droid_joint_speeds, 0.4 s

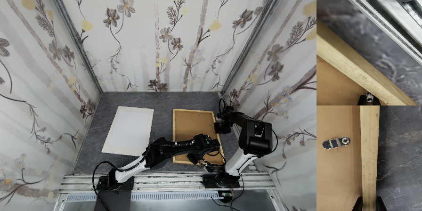R joints -15 101 60 -43 -1 -9, 311 -382 28, 9 -1 -100, -10 -99 0, 13. L joints -75 143 125 -72 1 64, 125 -165 25, 1 1 -100, -64 77 0, 8. Camera -137 74 880, 64 -2 -77, -2 -100 1

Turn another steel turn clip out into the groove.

[0.00, 0.00, 0.00, 0.00, 0.00, 0.00, 1.00, 0.00, -0.01, -0.01, 0.01, 0.00, 0.48, 1.00]
